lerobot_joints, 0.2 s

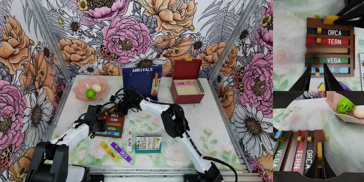R joints 41 149 121 -19 -33 -30, 420 179 33, 8 77 -63, 99 -10 0, 10. L joints -9 76 36 -22 2 -6, 293 252 55, 46 -10 -88, -9 -99 6, 27. Camera -140 58 887, 65 -2 -76, -1 -100 2
{"right_j1.pos": 40.9, "right_j2.pos": 149.3, "right_j3.pos": 120.6, "right_j4.pos": -19.3, "right_j5.pos": -32.8, "right_j6.pos": -30.4, "right_grip.pos": 11, "left_j1.pos": -9.0, "left_j2.pos": 76.3, "left_j3.pos": 36.1, "left_j4.pos": -21.7, "left_j5.pos": 1.5, "left_j6.pos": -5.6, "left_grip.pos": 30}

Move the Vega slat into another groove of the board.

{"right_j1.pos": 41.0, "right_j2.pos": 149.2, "right_j3.pos": 120.3, "right_j4.pos": -19.0, "right_j5.pos": -31.7, "right_j6.pos": -29.2, "right_grip.pos": 0, "left_j1.pos": -9.7, "left_j2.pos": 78.0, "left_j3.pos": 34.6, "left_j4.pos": -18.6, "left_j5.pos": 1.1, "left_j6.pos": -6.0, "left_grip.pos": 30}
